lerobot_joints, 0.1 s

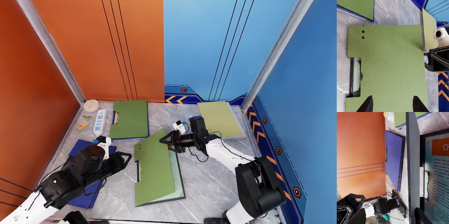R joints 20 95 57 -6 -59 51, 317 -38 171, 7 93 -36, -2 -36 -93, 55. L joints -39 50 48 -36 -1 -57, 223 123 222, 62 -49 -62, 6 -75 66, 45. Camera -56 -40 835, 65 -2 -76, -2 -100 1
{"right_j1.pos": 19.8, "right_j2.pos": 94.5, "right_j3.pos": 56.9, "right_j4.pos": -5.8, "right_j5.pos": -58.8, "right_j6.pos": 51.3, "right_grip.pos": 58, "left_j1.pos": -38.9, "left_j2.pos": 50.3, "left_j3.pos": 48.0, "left_j4.pos": -36.3, "left_j5.pos": -0.6, "left_j6.pos": -57.0, "left_grip.pos": 48}

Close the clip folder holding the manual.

{"right_j1.pos": 15.8, "right_j2.pos": 101.0, "right_j3.pos": 54.5, "right_j4.pos": -11.4, "right_j5.pos": -65.9, "right_j6.pos": 36.0, "right_grip.pos": 59, "left_j1.pos": -40.4, "left_j2.pos": 52.9, "left_j3.pos": 46.5, "left_j4.pos": -34.7, "left_j5.pos": -8.5, "left_j6.pos": -52.4, "left_grip.pos": 42}
